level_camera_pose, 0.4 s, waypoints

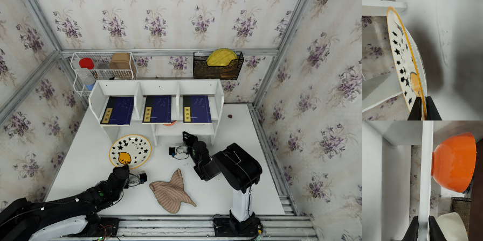R 17 746 542, -39 11 92, -4 -99 10, 12. L -270 808 387, 0 51 86, -5 86 -51, 5. Camera 864, 0 76 65, 100 0 0
R504687386461511592496401510012 L433702347500551586495586449005

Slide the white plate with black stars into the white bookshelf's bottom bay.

R504686385462511592495401510000 L435704360505543590502590457000
